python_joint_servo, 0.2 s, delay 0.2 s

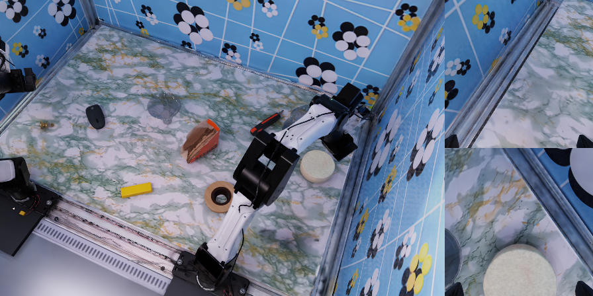R joints -19 120 105 -52 6 14, 466 -490 120, 32 -23 -92, -58 -81 0, 84. L joints 30 53 42 -28 0 0, 260 454 190, 66 38 -65, 50 -87 -1, 93. Camera -190 -422 1011, 49 21 -85, 40 -92 0
right.servo_j([-0.336, 2.103, 1.833, -0.906, 0.098, 0.253])
right.gripper.move(0.084)
left.servo_j([0.530, 0.931, 0.725, -0.493, 0.007, 0.005])
left.gripper.move(0.093)

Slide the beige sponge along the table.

right.servo_j([-0.341, 2.141, 1.731, -0.756, 0.082, 0.209])
right.gripper.move(0.083)
